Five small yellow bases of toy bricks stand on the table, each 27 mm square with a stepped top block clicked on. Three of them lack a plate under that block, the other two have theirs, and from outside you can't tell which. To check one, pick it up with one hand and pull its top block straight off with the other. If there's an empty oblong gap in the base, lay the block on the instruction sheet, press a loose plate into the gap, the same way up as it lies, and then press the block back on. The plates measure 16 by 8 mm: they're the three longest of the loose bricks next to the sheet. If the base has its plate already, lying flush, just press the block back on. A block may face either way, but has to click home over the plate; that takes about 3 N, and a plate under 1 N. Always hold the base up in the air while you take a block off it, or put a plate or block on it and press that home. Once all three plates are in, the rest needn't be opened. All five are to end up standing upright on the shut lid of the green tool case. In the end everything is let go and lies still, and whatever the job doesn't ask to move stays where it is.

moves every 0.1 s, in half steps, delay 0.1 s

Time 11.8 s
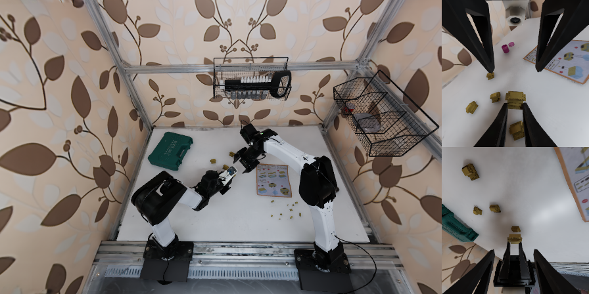C551 R513695371459591503562530427061 L504704367558544569562532428024

R493508493
R497504497
R497502497
hold
hold
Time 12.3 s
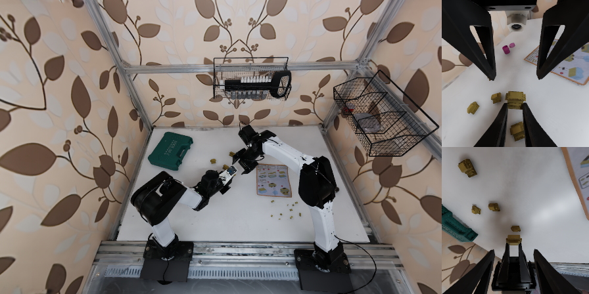C551 R512696370459591503562530427061 L504704367558543569562532428024

hold
hold
hold
hold
hold
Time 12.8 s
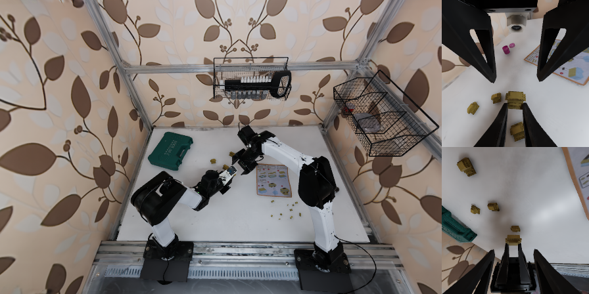C551 R512696370460591503562530428061 L504704367558543569562532428024

hold
R490510498503502503500
R483518497501504504500
R477522497503504506500
R476514501503504506500
R481510509505504506500
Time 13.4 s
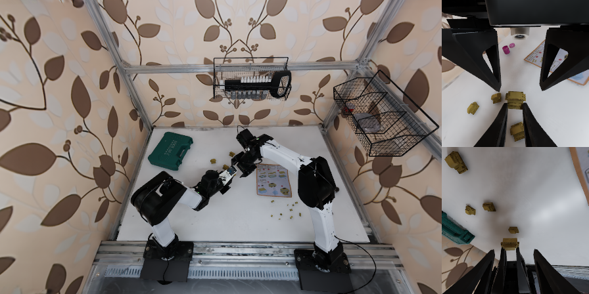C551 R510700368459591503561530427061 L504704367558543569562532428024

R487508512504504504500
R493512513
R494514511
R494520508
R496524507
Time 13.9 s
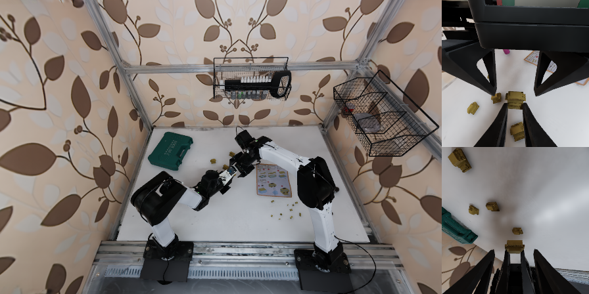C551 R508700369457590506559533426061 L504704367558543569562532428024

R498526504
R499524501
R499524501
R499522501
R499522501
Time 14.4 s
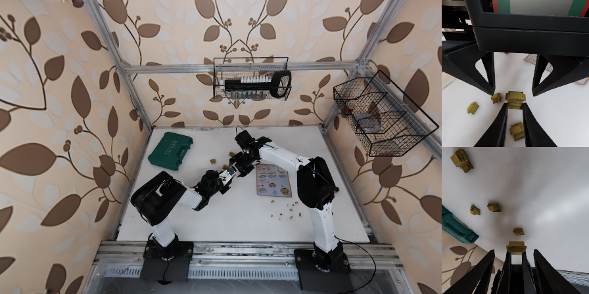C551 R508701370457590507559534426061 L504704367558543569562532428024

R499522501
R499522501
R500520500
R500514500
R500504500
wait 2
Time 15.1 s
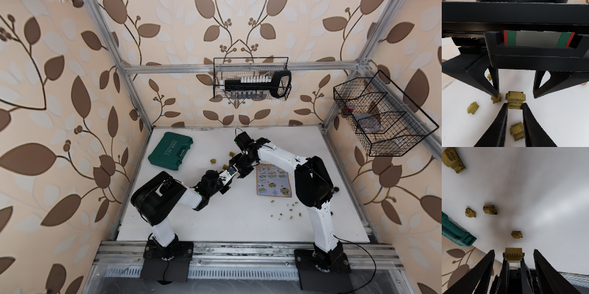C551 R508704370458590506559532426061 L504704367558543569562532428024

hold
R500498500500500500460
R500498500500500500460
R500498500500500500460
R500498500500500500470
R500498500500500500470
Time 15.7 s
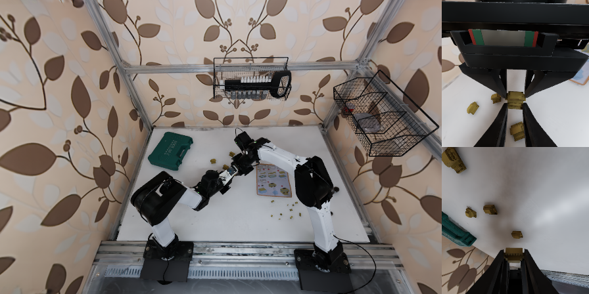C551 R508704370458590506559532426032 L504704367558544569562532428024

R500498500500500500470
R501490499497500497490
R503480497495500494490
R506470497490500493490
R510466496488498490490 L499504499
R514464492485498490490 L497512497
R517462489482498490490 L496518496
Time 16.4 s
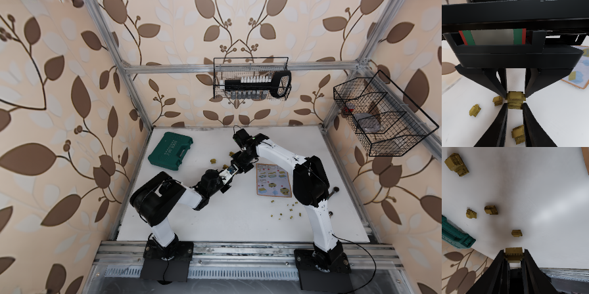C551 R508700371464593502561525425032 L505701368559540570562532429024

R517460486486498494490 L496522493494502505490
R519458485490500498490 L495526491493500507490
R516460482500500506490 L492530491491500508490
R512460486507500513490 L489530494491498508490
R506462489515500519490 L487528495493498507490
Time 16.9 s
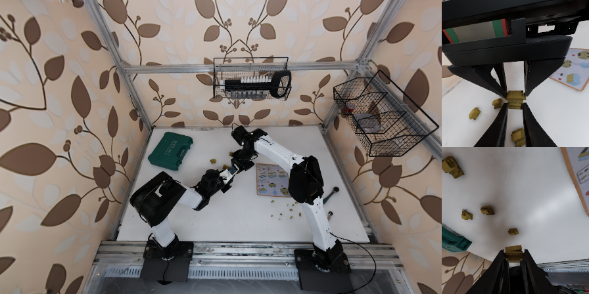C551 R510700369467594497562519424032 L506702367561541568560532427024

R500456494522500523490 L489518500
R497454503522500520490 L494498505
R493460513518500516490 L504476510507500493490
R493468515512500513490 L508470509509500492490
R497474508507500510490 L510470507509500492490
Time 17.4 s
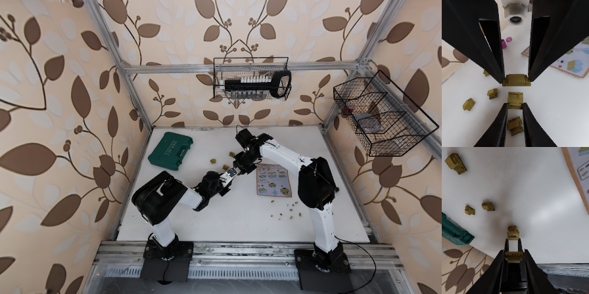C551 R510698368461592504560529426032 L504707366557548567560532426024

R500476503504500507490 L510472507509502492490
R503476500504500507490 L508476506507502493490
R504476499503500506490 L507482504504502493490
R503478500 L504488502
R500486503 L504490502
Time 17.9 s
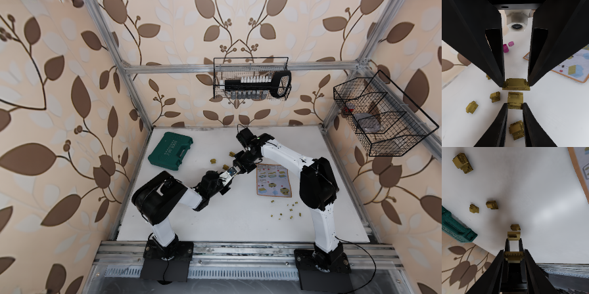C551 R510695368458591505559532426032 L504705367558544569561532428024

R499496501 L503494500
L503496500
hold
hold
hold
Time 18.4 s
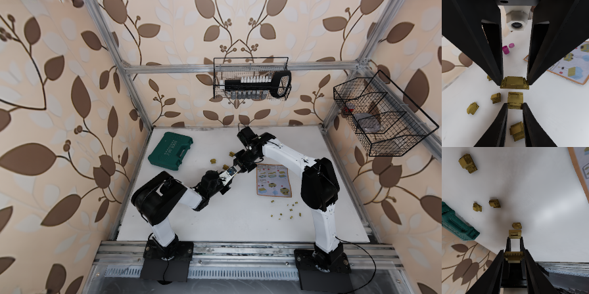C551 R510694368458590506559532426032 L505704367558543569561532428024

R527512491495506494490
R554522482489512491490
R571530474483516488490
R580536482482520487490
R578540489482522487490
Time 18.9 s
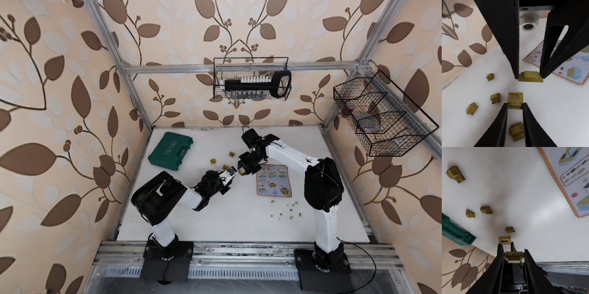C551 R519698366461592503556526421032 L505704367559543568561532427024

R575546492481522485490
R577552494479522484490
R576554499479522484490
R575562498476522484490
R581574495471522481490
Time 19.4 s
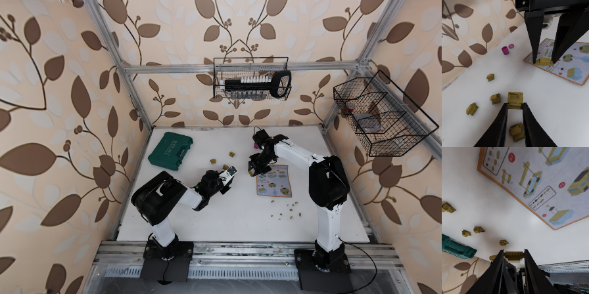C551 R530703368465594501547518414032 L505704367559543568561532427024

R582588491468522478490
R581594487465520478490
R557584482472514482490
R533574480479508487490
R518562478485504490490
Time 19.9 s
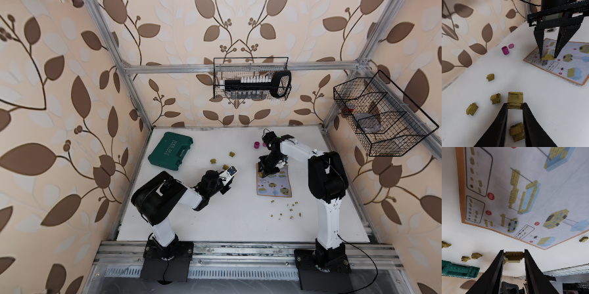C551 R544714371471596494537505407032 L505704367559543568561532427024

R508558479489502491490
R506552480489502491490
R506548483489502491490
R506544483489502491490
R506542480487502493490
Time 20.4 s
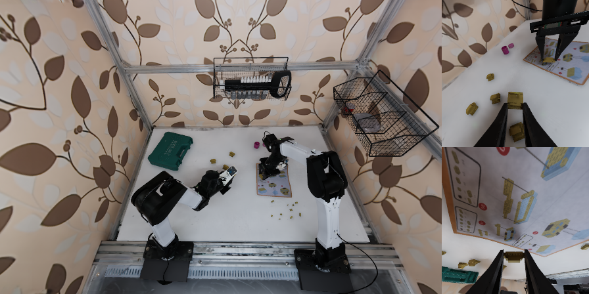C551 R544717371471596494537505407032 L505704367559543568561532427024

R506540480487502493521
R506538478487502493521
R506538478487502493519
R506538478487502493500
R506532480489502494500
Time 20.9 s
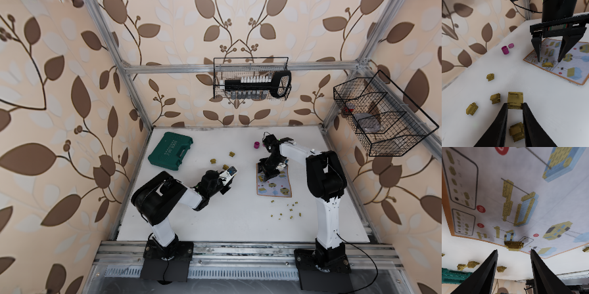C551 R545719370472596492536502407051 L505704367559543568561532427024

R505520487493502496500
R503490494
R502470496
R513456482499512496500
R525444468499524496500
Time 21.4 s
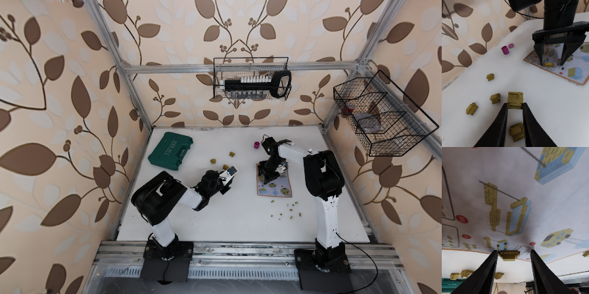C551 R545721368474596489535499406051 L505704367559543568561532427024

R542446449500532497500
R553450439504534499500
R551458452508532500500
R553470460511532500500
R553476463513530502500
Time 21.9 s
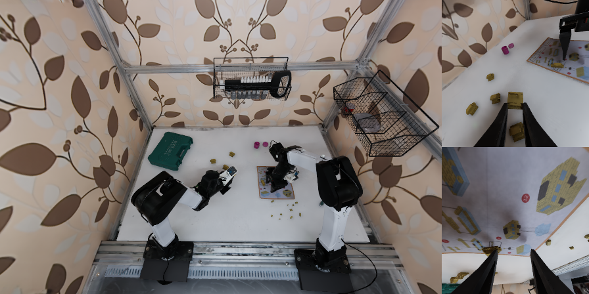C551 R554717353476596489517493402051 L505704367559543568561532427024

R551480460511530500500
R552478459513530502500
R551478460514530500500
R552480459513528502500
R552482459511528500500
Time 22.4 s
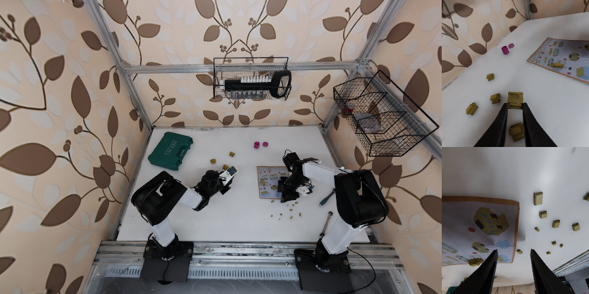C551 R565717340475597494499493400051 L505704367559543568561532427024

R552484459511528500500
R551486458510526499500
R536484474510520499500
R530486482510516499490
R526488484508514500490
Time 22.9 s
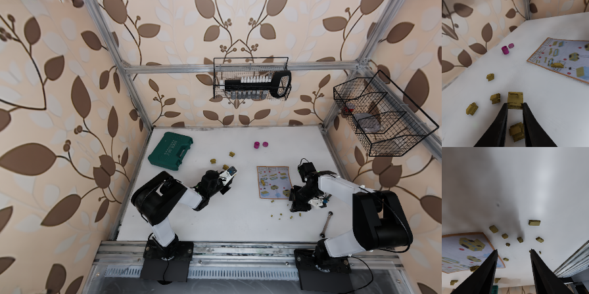C551 R573717331476597499484495401048 L505704367559543568561532427024

R527490480508514500494
R523488484508512500500
R520488489508508500500
R517488492507508499500
R516490491506506500500
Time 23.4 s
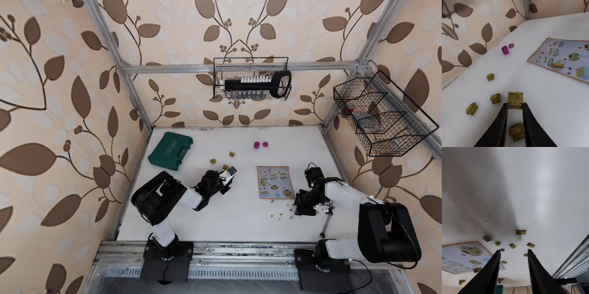C551 R578717326476597502476496403042 L505704367559543568561532427024

R516488491506506500500
R514490489504506499500
R512490489504504499500
R509490492
R507490493
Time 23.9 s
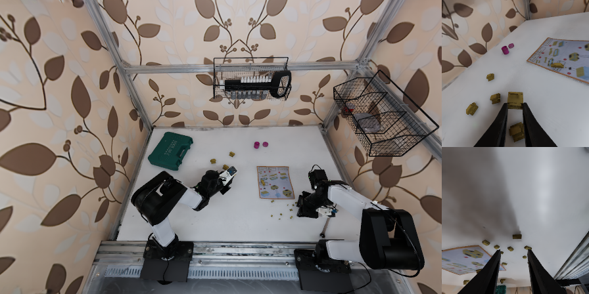C551 R580717324476597504473497404042 L505704367559543568561532427024

R506490497
R504490499
R504490499
R504490499
R504490499
R503494497
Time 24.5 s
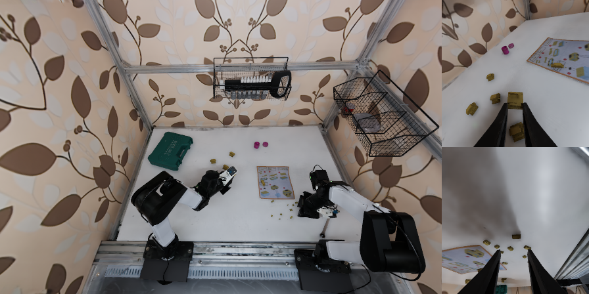C551 R580716324477597506472499404042 L505704367559543568561532427024

hold
hold
hold
hold
hold
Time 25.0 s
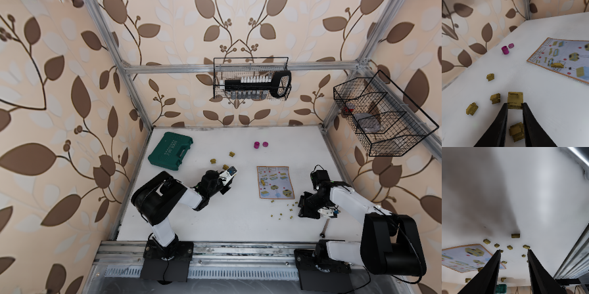C551 R580716324477597505473499404042 L505704367559543568561532427024

R503504500501498501494
R506508497500496500494
R507510496500494500500
R506512497501492501500
R507514496501490501500
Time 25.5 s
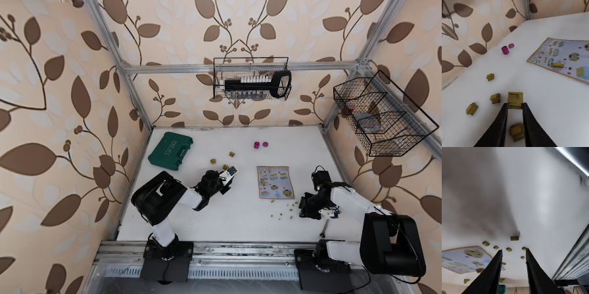C551 R582717323477597505474498403037 L505704367559543568561532427024

R506512497501492501500
R504514502501492501500
R503516503501492501500
R501518504501494501500
R500518506
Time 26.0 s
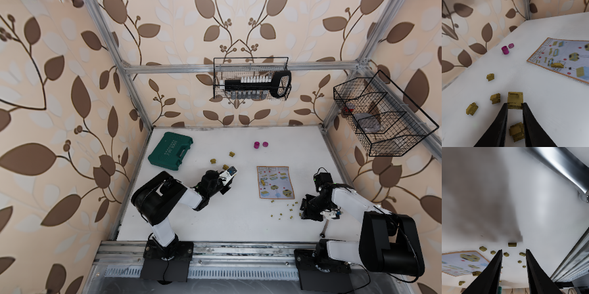C551 R583718322477597503478498402037 L505704367559543568561532427024

R498516507
R498514507
R498514507
R498516507
R498516507
